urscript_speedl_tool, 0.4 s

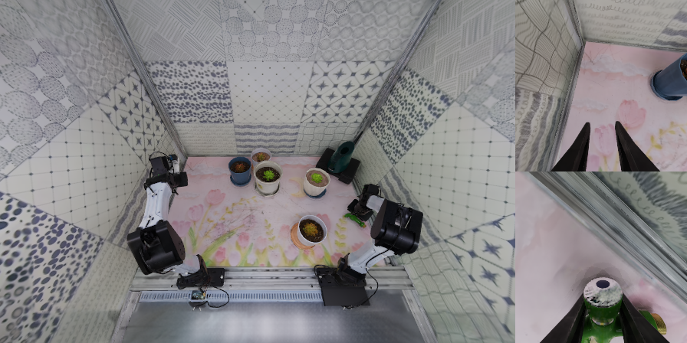R 535 869 395, 24 95 20, 64 0 -77, 38. L -379 676 492, -8 76 64, 99 -1 14, 36. Camera 887, 0 78 62, 100 0 0

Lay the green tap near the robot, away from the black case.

speedl(in_tool([0.023, 0.000, -0.073, 0.00, 0.00, 0.00]), a=5) # right
rq_move(255) # right
speedl(in_tool([0.000, 0.000, 0.000, 0.00, 0.00, 0.00]), a=5) # left
rq_move(154) # left
